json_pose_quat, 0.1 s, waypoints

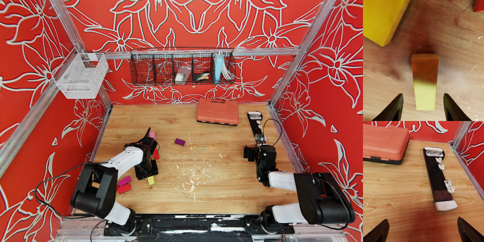R 349 -331 76, 87 -19 -46, -13 -98 15, 93. L 218 234 32, -4 0 -100, 32 -95 -2, 51. Camera -107 53 869, 63 1 -78, -1 -100 -2
{"right": {"position": [0.349, -0.331, 0.076], "rotation": [0.100, 0.854, -0.017, 0.510], "gripper": 0.093}, "left": {"position": [0.218, 0.234, 0.032], "rotation": [0.005, -0.987, -0.161, 0.018], "gripper": 0.051}}

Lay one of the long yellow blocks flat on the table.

{"left": {"position": [0.225, 0.233, 0.027], "rotation": [0.000, -0.987, -0.161, 0.008], "gripper": 0.050}}
